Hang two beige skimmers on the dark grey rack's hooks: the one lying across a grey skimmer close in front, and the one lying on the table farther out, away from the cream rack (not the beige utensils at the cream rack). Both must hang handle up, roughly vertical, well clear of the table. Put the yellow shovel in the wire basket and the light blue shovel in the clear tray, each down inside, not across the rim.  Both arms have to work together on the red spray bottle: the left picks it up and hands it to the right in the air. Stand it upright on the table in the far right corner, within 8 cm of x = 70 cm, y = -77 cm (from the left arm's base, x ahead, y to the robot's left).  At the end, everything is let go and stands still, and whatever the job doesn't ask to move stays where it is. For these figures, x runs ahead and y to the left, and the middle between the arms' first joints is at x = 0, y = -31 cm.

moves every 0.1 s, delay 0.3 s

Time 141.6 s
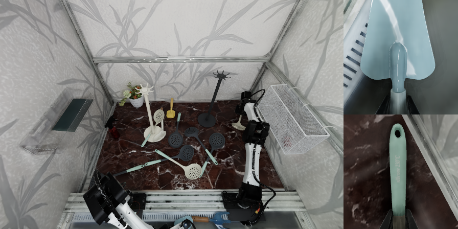C550 R640717433533586538588486455015 L502716248526595517555500417020

R501498501
R500498501
R500498501
R501498501
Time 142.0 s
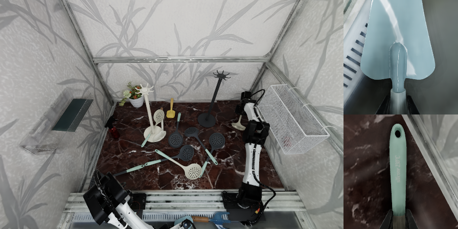C550 R640717433533586538588486455015 L502716248526595517555500417020

R501498501
R501498501
R500498501
hold
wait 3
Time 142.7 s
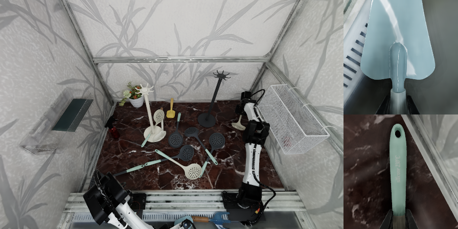C550 R640717433534586539588486455015 L502716248526595517555500417020

R498493498 L499493500
R496487496 L499487501
R492474491 L496473504
R488461487501499500490 L494458507
R477444486505497498490 L492442516499499498490
R466432488509495496490 L488434526499498497490
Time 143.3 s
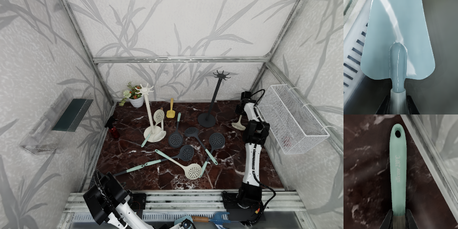C550 R640717432534586538588485455015 L501715249524595518555502417020

R452427489515490494490 L479436544501497498490
R443428492521486493490 L472441557503496500490
R441431486525481494490 L467447565504495500490
R444430485530478494490 L465450568505495500490
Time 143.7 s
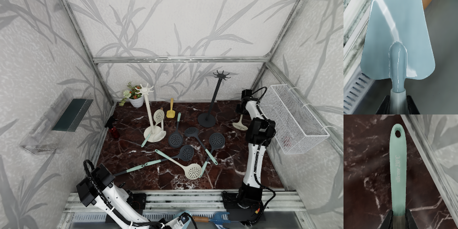C550 R632702425534585541590485458015 L499698255528595516558497418020

R447427483535476495490 L463452568506493499490
R445423482539473497490 L462454567507492498490
R442421481543471498490 L460454565508490497490
R440419479545470499490 L458455564510489496490
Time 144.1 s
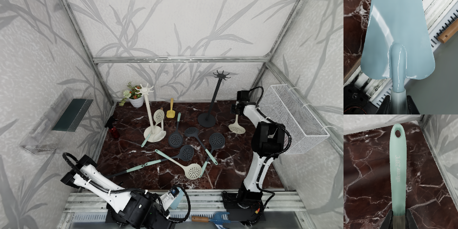C550 R614686414528573563595487473015 L490683277528594521567496426020

R440419476545469501490 L457453561511486496490
R440418474546469502490 L456452558512485496490
R445422476542472503490 L456451552513483498490
R449428476539474504490 L457449548513483498490
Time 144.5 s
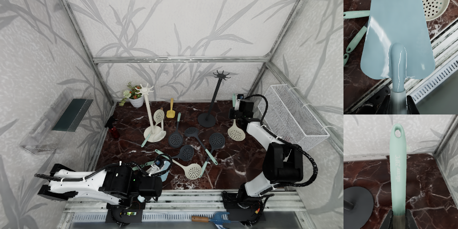C550 R599668402509545589599492494015 L476669300527590533582497443020

R460442483530479503490 L457446542513483498490
R470455486523484502490 L457444542513483499490
R479469493516489501490 L458445540513485501490
R485479495510492501490 L458445541512486501490
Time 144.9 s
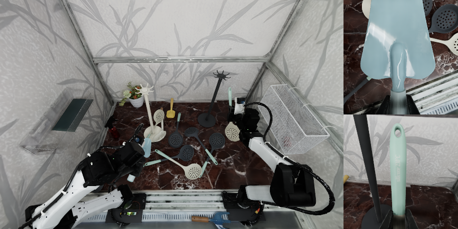C550 R586651394487512598599494514015 L459655317514586550596500473020

R488486497507494500490 L456445541512488501490
R490489498505495500490 L454442542514489502490
R491491498504496500490 L452443541514493503490
R491492498504496500490 L450444540515495503490
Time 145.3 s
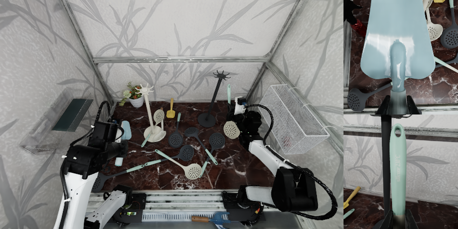C550 R583646393481502598598493519015 L440640329495582557600503504020

R493493498503496500490 L446445539516497503490
R496495499502498500490 L446447538516499504490
R498498499 L445449537517502505490
L443453537517504506490
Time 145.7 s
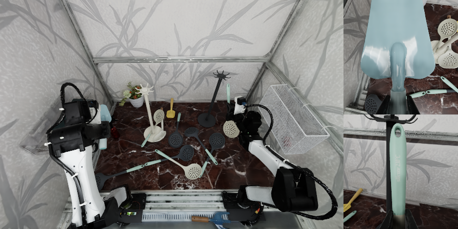C550 R582644393479499598597493521015 L420626341483577561597504522020

L445457533517507506490
L446460532517509507490
L456468527515511507490
L464474523514512506490
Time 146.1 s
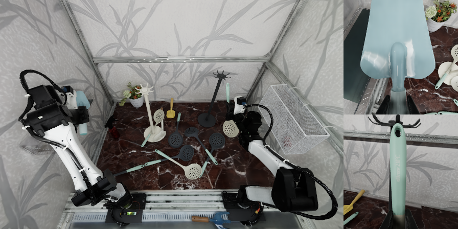C550 R581643392478498597597493522015 L397617351478572566596503529020

L480478516512511506490
L490478512511510506490
L501480509509508505490
L505478507509507505490
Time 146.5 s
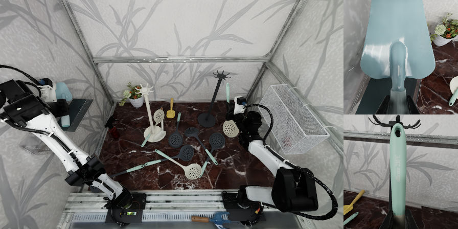C550 R581643392478498597597493522015 L380614358480566573597502525020

L506481506507505505490
L504483505507504504490
L503484505506504504490
L503484506506504504490
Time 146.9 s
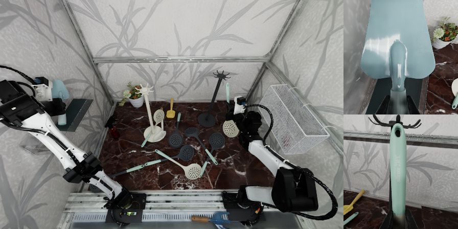C550 R581643392477498597597493522015 L380613359482564575598503521020

L502486505506503504490
L502492503504502502490
L501495501502501502490
L502492499502500503490
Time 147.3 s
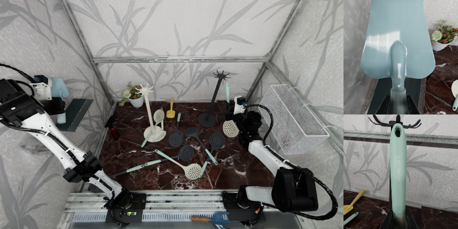C550 R581643392477498597597493522015 L380610360482561578598504519020

L502492498502500503490
L502493498
L502494498
L502497499
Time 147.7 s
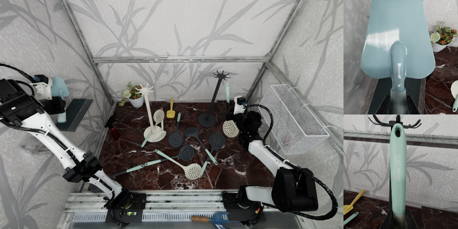C550 R581643392477498597597493522015 L380610361483560578598504518020

hold
hold
hold
hold
